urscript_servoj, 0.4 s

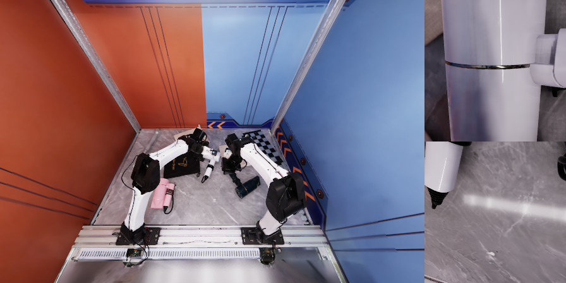R joints 22 99 84 -73 -21 21, 275 -132 137, -9 33 -94, 0 -94 -34, 0. L joints -33 131 111 -41 8 76, 456 -14 71, 32 -37 -87, -86 27 -43, 85. Camera -54 -64 793, 65 0 -76, 0 -100 -1
servoj([0.3774, 1.7246, 1.4584, -1.2666, -0.3607, 0.3637]) # right
rq_move(255) # right
servoj([-0.5721, 2.2912, 1.9380, -0.7242, 0.1383, 1.3296]) # left
rq_move(23) # left

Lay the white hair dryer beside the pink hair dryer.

servoj([-0.5824, 2.3688, 1.9606, -0.6592, 0.1306, 1.3242]) # left
rq_move(24) # left
